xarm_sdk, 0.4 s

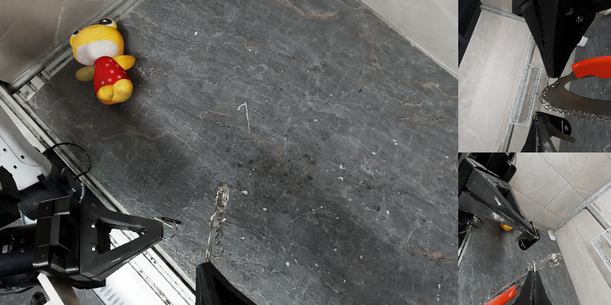R 113 -5 359, 35 91 -22, 78 -15 60, 1. L 100 70 365, 82 -57 2, -13 -23 -96, 2. Camera 145 -2 750, 19 18 -97, 70 -71 0
right.set_servo_cartesian([113.4, -4.9, 359.0, 110.1, -50.1, 143.6])
right.set_gripper_position(9)
left.set_servo_cartesian([100.4, 69.9, 365.1, -88.5, -15.3, -125.5])
left.set_gripper_position(16)

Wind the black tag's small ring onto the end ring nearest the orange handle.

right.set_servo_cartesian([113.4, -4.9, 358.9, 110.0, -50.1, 143.5])
right.set_gripper_position(0)
left.set_servo_cartesian([103.1, 63.7, 374.8, -88.1, -19.9, -123.9])
left.set_gripper_position(0)
